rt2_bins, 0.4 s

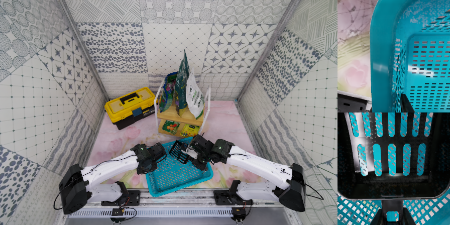R 152 -93 135, 16 24 -96, 86 -52 1, 21. L 131 167 86, 13 6 -99, 27 -96 -2, 23. Camera -114 62 878, 63 -2 -77, -1 -100 2

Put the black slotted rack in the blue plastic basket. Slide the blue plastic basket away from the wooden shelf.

0 129 144 88 123 130 143 214 128 128 128 128 128 128 206
